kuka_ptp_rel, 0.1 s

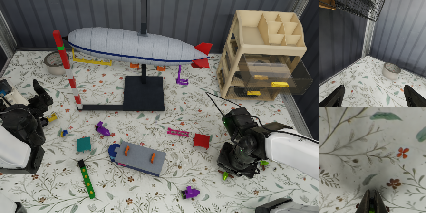R joints 17 68 30 -42 3 47, 185 -254 19, 17 0 -99, -49 -87 -9, 5. L joints -3 97 16 84 -29 -10, 376 368 152, 90 44 3, 42 -89 19, 88. Camera -122 2 696, 63 -6 -78, -4 -100 5

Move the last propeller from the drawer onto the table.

R: PTP_REL {A1 -0.02, A2 -0.09, A3 0.00, A4 0.03, A5 -0.08, A6 -0.37}
R: GRIP(0.0)
